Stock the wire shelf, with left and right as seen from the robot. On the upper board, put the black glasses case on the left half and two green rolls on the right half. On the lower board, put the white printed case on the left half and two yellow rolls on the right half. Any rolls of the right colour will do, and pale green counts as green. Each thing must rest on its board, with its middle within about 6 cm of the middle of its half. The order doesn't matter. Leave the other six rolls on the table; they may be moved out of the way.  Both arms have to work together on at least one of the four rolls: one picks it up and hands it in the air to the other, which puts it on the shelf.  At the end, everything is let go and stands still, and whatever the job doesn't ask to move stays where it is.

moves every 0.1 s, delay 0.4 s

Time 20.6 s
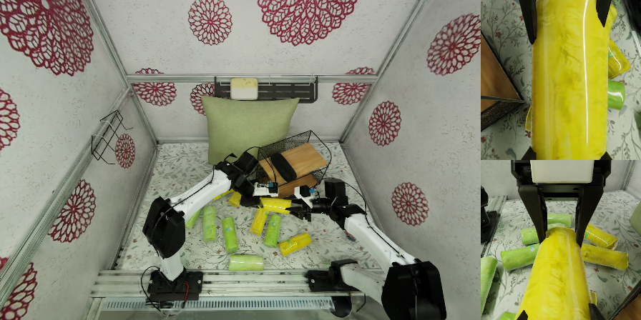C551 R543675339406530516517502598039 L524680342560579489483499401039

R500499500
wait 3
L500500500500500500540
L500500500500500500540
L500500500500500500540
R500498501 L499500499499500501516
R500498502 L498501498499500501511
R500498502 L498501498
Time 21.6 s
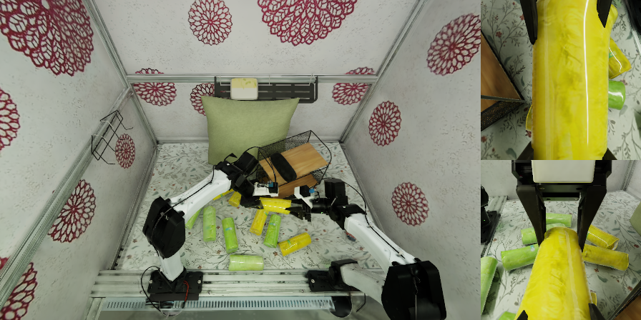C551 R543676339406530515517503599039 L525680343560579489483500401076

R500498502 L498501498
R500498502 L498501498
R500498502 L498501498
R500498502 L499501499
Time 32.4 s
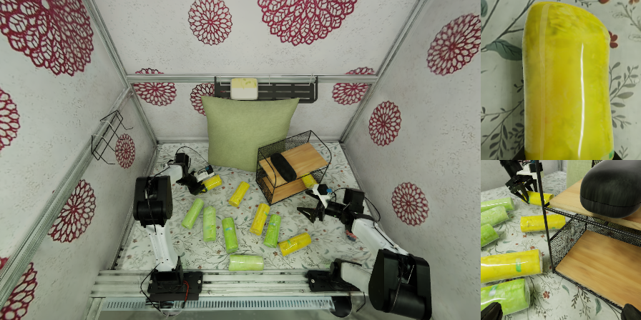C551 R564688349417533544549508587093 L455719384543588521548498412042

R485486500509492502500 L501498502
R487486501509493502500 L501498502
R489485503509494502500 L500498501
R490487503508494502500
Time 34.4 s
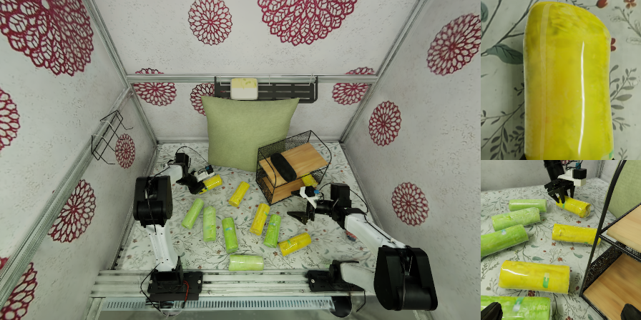C551 R553685346409531529531500595093 L456719384544587522548498412042

L500488497499500500490
L500477494497500500490
L506464491497501500490
L511454489498503500490
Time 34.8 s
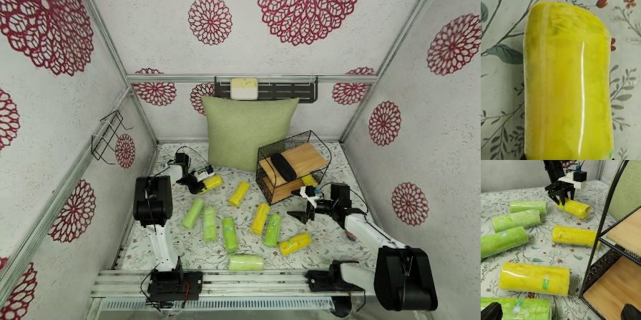C551 R552685346409530529531501595093 L456719384544587522548498412042

L513459488498503500490
L520463483498505500490
L526468478497507500490
L529469476497507500490
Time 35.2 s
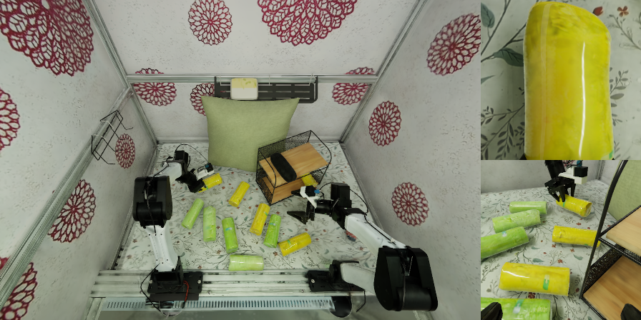C551 R552685346409530529531501595093 L456712384544587521548497412042

L531469474498508500490
L531470472499508500490
L530473471499507500490
L531477468499507501490
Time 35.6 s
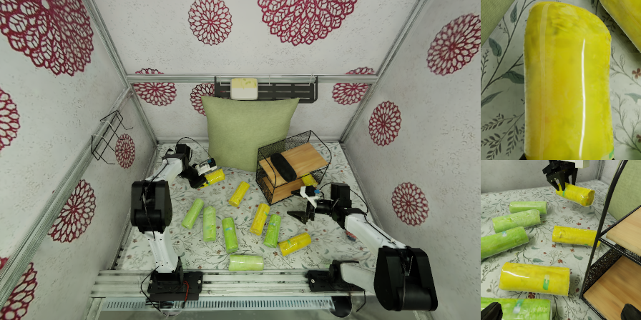C551 R552685346409530529531501595093 L463701381545587518542497409042

L531481466498507501490
L530485464497507502490
L528491461496507503490
L527495460495507503490
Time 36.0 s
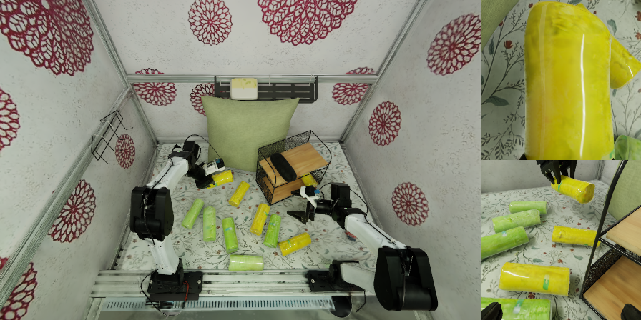C551 R552685346409530529531501595093 L473692375547587516533500406042

L526497460496506504490
R501500494500497500500 L526497461496506505490
R502499488500495501500 L525497462497506505490
R503498483500493502500 L524497464497506506490
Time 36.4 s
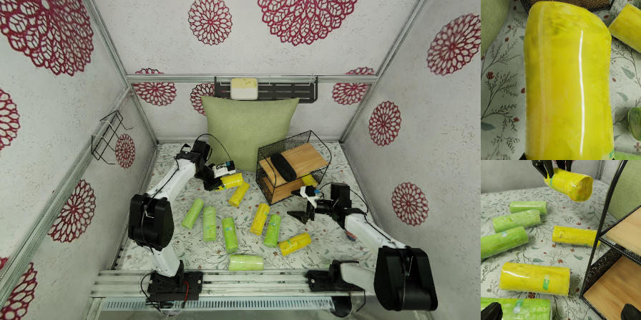C551 R552685346409530529531501595093 L485686366549586512523500403042

R503494480501492504500 L523498464498506506490
R503491477502491505500 L523498465498505506490
R502489476502491505500 L523496466499505506490
R494488475502490505500 L523495468499505506490
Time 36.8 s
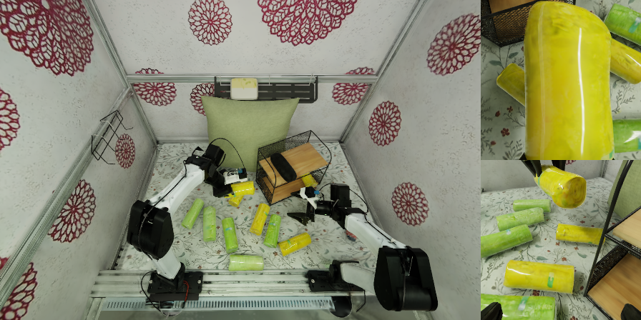C551 R553686344409531526528503596093 L496683356550587506513500401042

R487487474501490506500 L525494470500505505490
R482487474501491506500 L526491473501505504490
R479490480501493506500 L526500475502505504490
R480496487499496505500 L524510477502505504490
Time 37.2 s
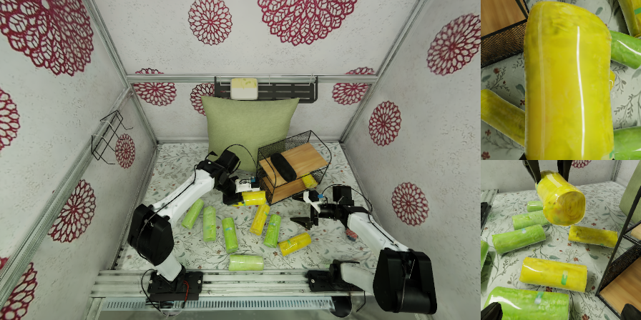C551 R553684338406529519521503598093 L506682345547588499503498400042

R484499496498498504500 L518517482502503505490
R484499502499500504500 L510516492501500504490
R482500505501501503500 L501516500501498505490
R480503505 L497514504501497505490
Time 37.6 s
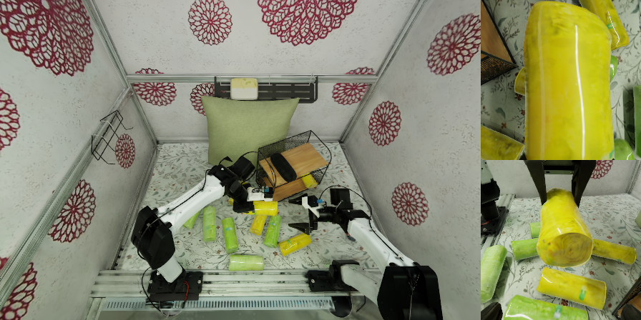C551 R547680331404525512512500599093 L517680335546589495493498400042

R482502507502502502500 L496514504501498505490
R486502509502503502500 L496514503500498504490
R490505508501503501500 L497514503500498504490
R492506506501502500500 L497513502500499504490
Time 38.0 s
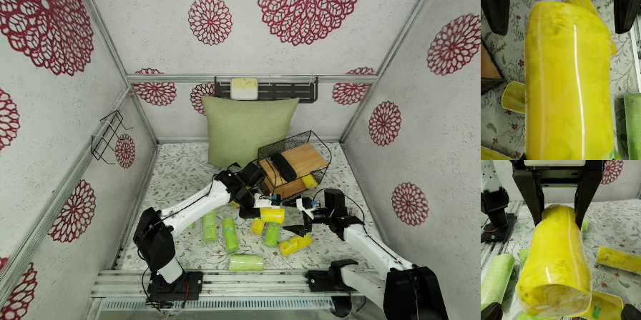C551 R541681330403522508509502600093 L520680332546589495490499400042

R493507504 L498508502500499503490
R493509502499501500500 L499503501
R494510501
R494510501499501499500
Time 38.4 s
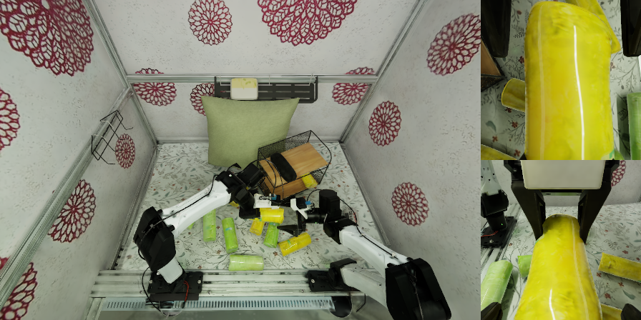C551 R537681331402520508508501600093 L520683332544590495492499400041

R496508502500501499488
R498506503500501499488
R500505503500502500493
R500504503
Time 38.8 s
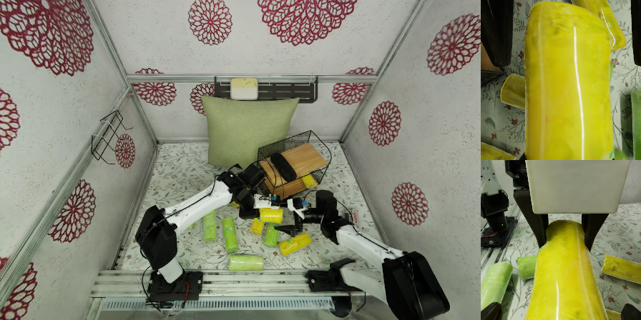C551 R534682330402520507507502600093 L519684333543590496492499400042

R500504502
R501506501
R501505501500501499488
R500503501500501499488
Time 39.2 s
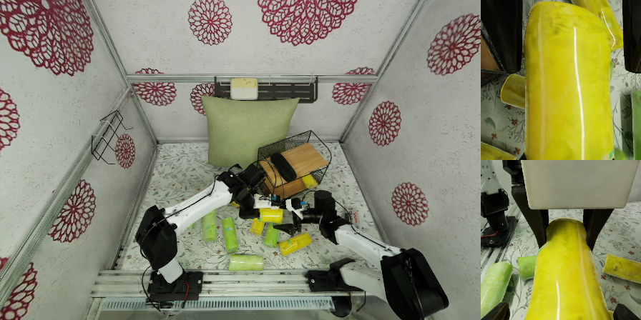C551 R534683331402520507507502600081 L519684333543590496492499400042

R500501501500500500493
hold
hold
hold
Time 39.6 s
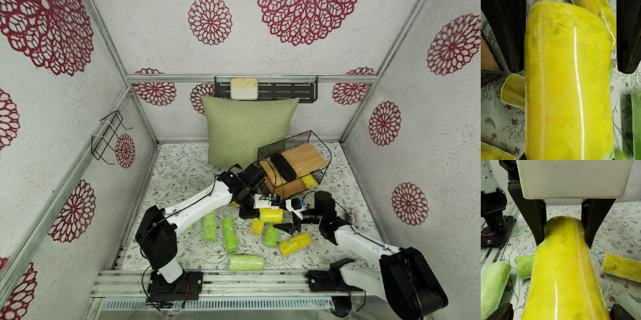C551 R534684331402521508509503600070 L519684333543590496492499400042

R500499499501500500460
R500500499500500500460
R500499499500500500460
R500499498500499500460
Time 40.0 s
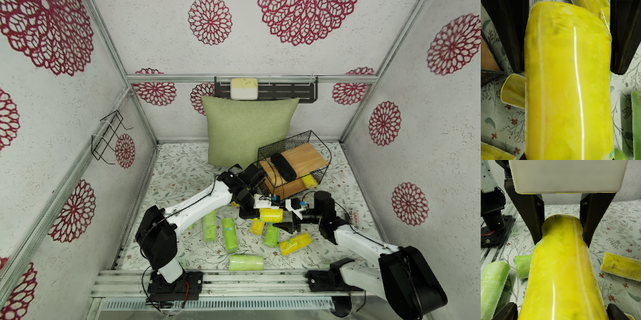C551 R534684331402521508509503600069 L519684333543590496492499400042

R500499498500499500460
R500499499500499500460
hold
hold
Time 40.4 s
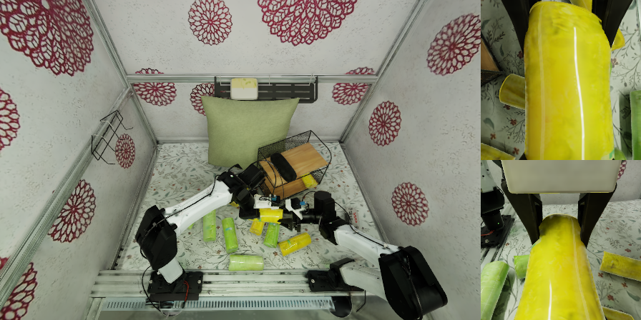C551 R534684331403521508509503600042 L519684333543590496492499400042

hold
hold
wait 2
R500501499 L500500500501500500540
R500503499499500500490 L500500500501500500540
